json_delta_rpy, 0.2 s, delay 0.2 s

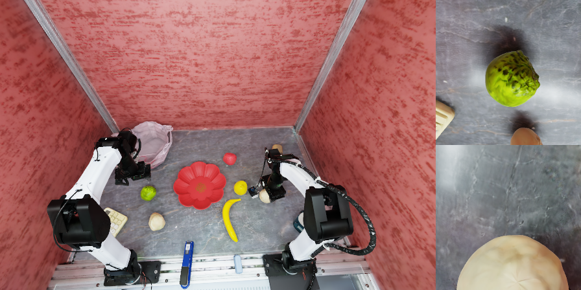R 269 -271 66, -8 5 -100, 96 27 -7, 58. L 318 306 160, -2 0 -100, 21 -98 0, 89. Camera -62 -17 865, 62 -3 -78, -5 -100 0

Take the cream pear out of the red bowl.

{"right": {"position": {"x": -0.5, "y": 0.2, "z": -4.2}, "rotation": {"roll": 0.1, "pitch": 0.0, "yaw": -0.3}, "grip": 0.18}, "left": {"grip": 0.93}}
